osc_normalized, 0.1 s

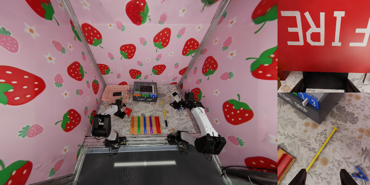R 291 -276 207, 55 32 -77, 50 -86 0, 55. L 242 279 30, 3 -5 -100, -44 -90 3, 60. Camera -119 87 893, 63 -2 -77, -3 -100 0

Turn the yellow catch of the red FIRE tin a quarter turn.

[0.000, 0.000, 0.000, 0.000, 0.000, 0.000, -0.19, -0.002, -0.041, -0.001, -0.002, -0.006, 0.151, 0.61]
